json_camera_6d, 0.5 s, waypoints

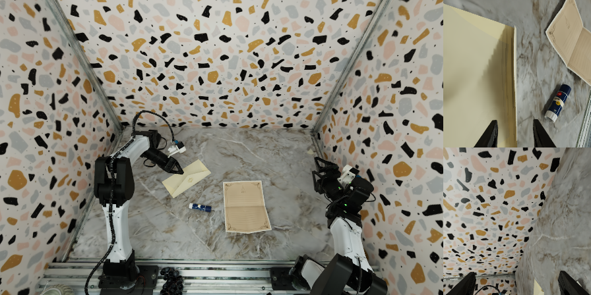R 365 74 772, -21 -64 74, 18 72 67, 79. L -193 109 926, 68 55 48, 52 9 -85, 34. Camera 871, 1 -63 -78
{"right": {"position": [0.365, 0.074, 0.772], "rotation": [0.961, -0.274, 0.032, 0.182, 0.716, 0.674], "gripper": 0.079}, "left": {"position": [-0.193, 0.109, 0.926], "rotation": [0.514, -0.828, 0.223, 0.518, 0.093, -0.850], "gripper": 0.034}}

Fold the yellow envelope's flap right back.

{"right": {"position": [0.365, 0.074, 0.772], "rotation": [0.961, -0.276, 0.033, 0.183, 0.716, 0.673], "gripper": 0.080}, "left": {"position": [-0.156, 0.145, 0.952], "rotation": [0.517, -0.826, 0.225, 0.515, 0.091, -0.853], "gripper": 0.030}}
